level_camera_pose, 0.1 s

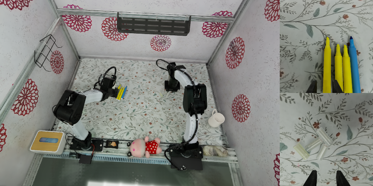R 226 908 581, 0 100 5, 100 0 -6, 30. L -177 926 595, 17 77 61, 96 0 -27, 23. Camera 983, 1 85 53, 100 -1 0
R557727395500600505600500494030 L456732399517577561596500473023

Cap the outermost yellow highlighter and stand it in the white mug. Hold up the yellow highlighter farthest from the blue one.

R556727391500600498600500493029 L456732399518578560596500471023
